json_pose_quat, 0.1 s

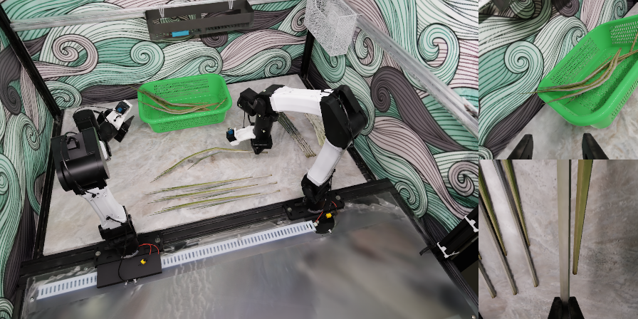R 214 -166 97, 7 9 -99, 98 -19 5, 6. L 411 255 191, 83 -53 -16, -52 -65 -54, 41. Camera -509 94 929, 63 -17 -75, -26 -97 0
{"right": {"position": [0.214, -0.166, 0.097], "rotation": [0.012, -0.770, -0.636, -0.056], "gripper": 0.006}, "left": {"position": [0.411, 0.255, 0.191], "rotation": [0.005, -0.639, 0.415, -0.647], "gripper": 0.041}}

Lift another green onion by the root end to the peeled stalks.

{"right": {"position": [0.218, -0.163, 0.147], "rotation": [0.046, -0.808, -0.581, -0.088], "gripper": 0.003}, "left": {"position": [0.411, 0.252, 0.190], "rotation": [0.004, -0.640, 0.416, -0.646], "gripper": 0.042}}
